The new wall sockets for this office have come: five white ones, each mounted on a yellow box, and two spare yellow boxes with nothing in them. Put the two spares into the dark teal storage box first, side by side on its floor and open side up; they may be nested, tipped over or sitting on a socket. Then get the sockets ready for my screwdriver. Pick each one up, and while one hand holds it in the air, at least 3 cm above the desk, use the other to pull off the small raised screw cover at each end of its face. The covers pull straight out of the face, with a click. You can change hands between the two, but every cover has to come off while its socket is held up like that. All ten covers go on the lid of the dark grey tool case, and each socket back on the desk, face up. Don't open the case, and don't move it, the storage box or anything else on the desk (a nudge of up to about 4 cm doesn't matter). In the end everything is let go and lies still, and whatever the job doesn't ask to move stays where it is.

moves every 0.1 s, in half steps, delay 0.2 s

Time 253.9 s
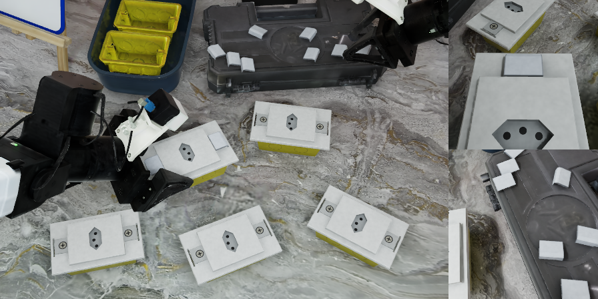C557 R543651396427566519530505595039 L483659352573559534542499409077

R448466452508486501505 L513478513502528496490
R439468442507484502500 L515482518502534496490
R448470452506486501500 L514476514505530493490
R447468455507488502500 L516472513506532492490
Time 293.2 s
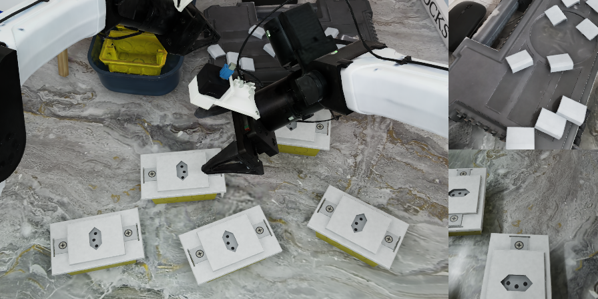C557 R489654356416554488486501599089 L492655410565566539552499415044

L510520512
L517536517502502499500
L521540519
L521532519
L518518516
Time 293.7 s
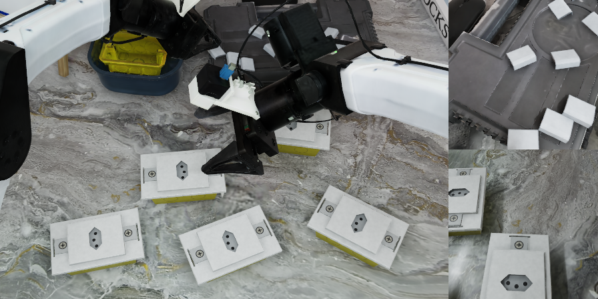C557 R489654356416554488486501599089 L492661412564567538552498415044

L514504514506500498500
L513498510507500496500
L512500508506500498500
L511506504
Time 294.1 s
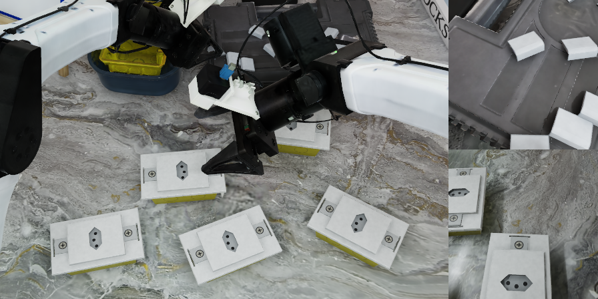C557 R489654356416554488486501599089 L493666414564567538552498415044

L509518498
L507524496
L508528494
L508522494
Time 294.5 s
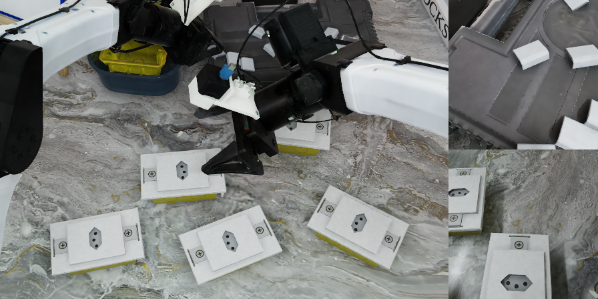C557 R489654356416554488486501599089 L493666415565565540552500415044

L508516494
L507508496
L508508494
L508510494
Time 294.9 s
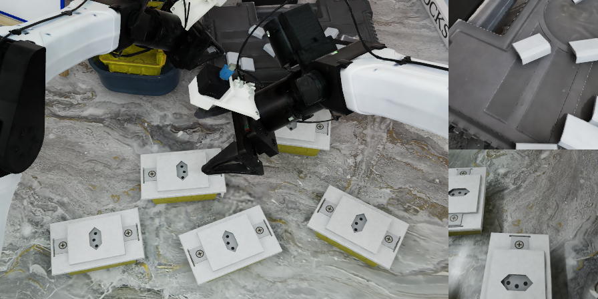C557 R489654356417554488486501599089 L493668415565565540552500415044

L508510494
L508508494
L505508493
L503508495
L500504497
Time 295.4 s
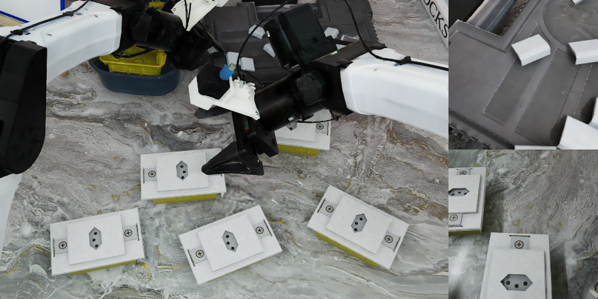C557 R489654356417554488486501599089 L494668415565565539552500415044

hold
hold
hold
L500498500500500500460
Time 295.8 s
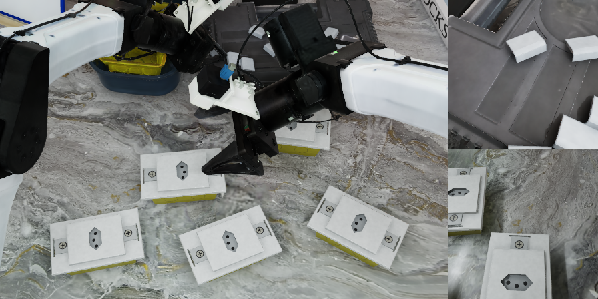C557 R489655356417554488486501599089 L494669414565565539552499415044

L500498500500500500460
L500498500500500500475
L498498501500500500475
L498498501500500500475
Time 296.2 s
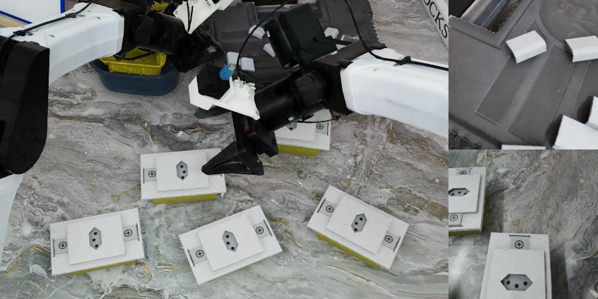C557 R489655356417554488486501599089 L494669414565565539552499415026

L501488502
L503476503
L513468515
L524460529
L541466544
L550486544
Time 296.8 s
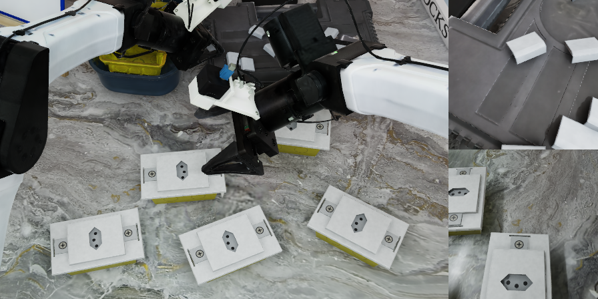C557 R489655356417554488486501599089 L495666416565565539552499415026

L535516526
L518536509494500502490
L502534499493500504490
L498520501
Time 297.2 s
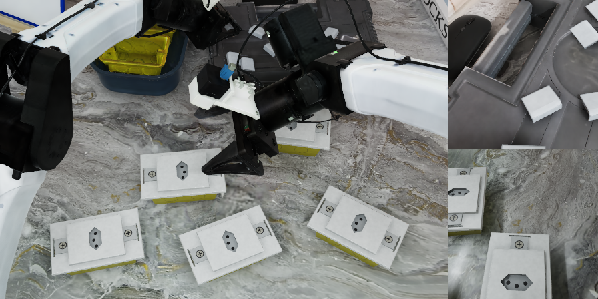C557 R489655356417554488486501599089 L502666422565565539551500414026

L498508501
hold
L500504503500500500514
L500504503500500500514
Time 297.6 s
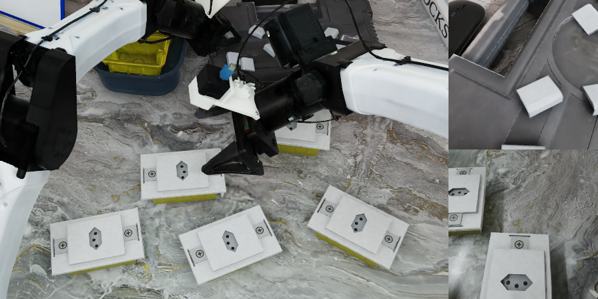C557 R489655356417554488486501599089 L502668422565566538552499414026

L500504503500500500513
hold
hold
hold
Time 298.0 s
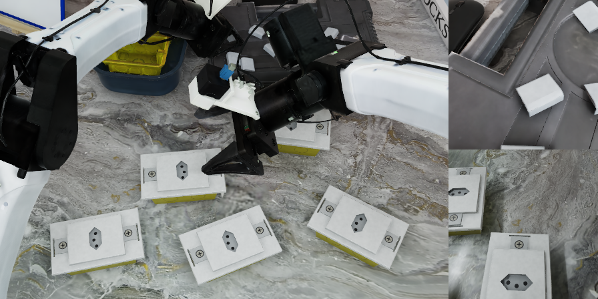C557 R489655356417554488486501599089 L502669422565566538552499414039

L500482503
L500468503
L498438501
L496414498
L480394488
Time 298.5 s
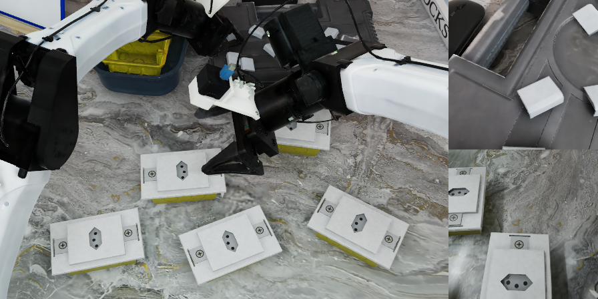C557 R489655356417554488486501599089 L502667422565566538552499414039

L463386474
L467412470
L474416478
L484422490507502496500
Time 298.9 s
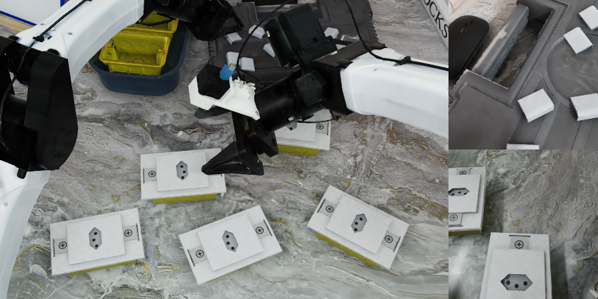C557 R489655356417554488486501599089 L501659421564568536552497415039

L492432494509502495500
L493434495511502494500
L495434497511502494500
L495438497511502494500
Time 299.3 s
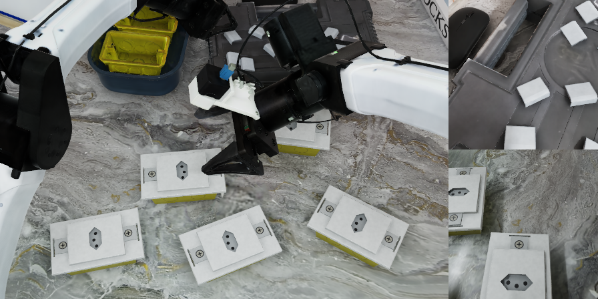C557 R489655356417554488486501599089 L499657420563569536552496415039

L496458495507502496500
L497484497
L500512497
L502526499
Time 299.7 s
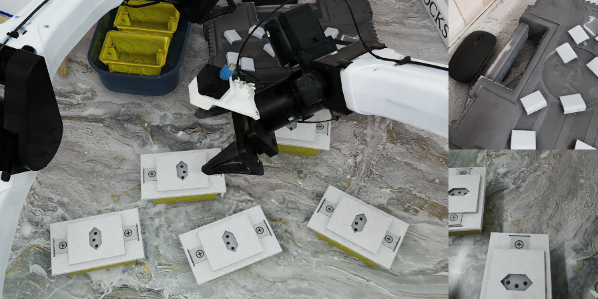C557 R489655356417554488486501599089 L498646420565564540552500414039

L502524499
L501520502
L501516502
L501514502
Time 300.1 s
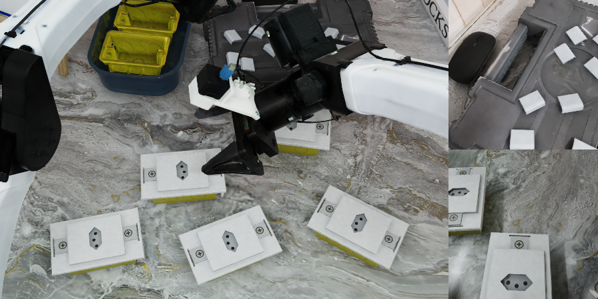C557 R489655356417554488486501599089 L498647419565565539552500414039

L501514502
L501514502
L501514502
L501514502
L501512502
L501508502
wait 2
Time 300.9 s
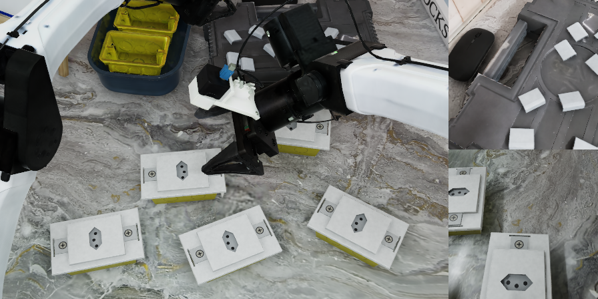C557 R489655356417554488486501599089 L498649419565566538552499414039

L501496502
L501496502
L501496502
L500496500
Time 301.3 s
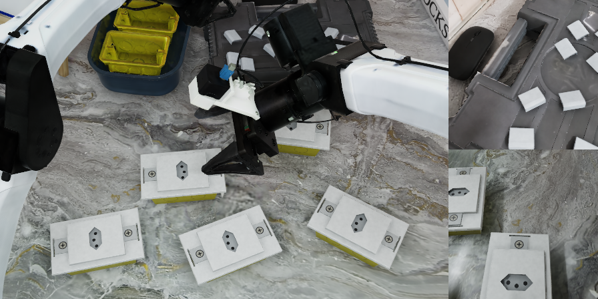C557 R489655356417554488486501599089 L498649419565566538552499414039

L500496500
L500496500
L500496500
L500496500
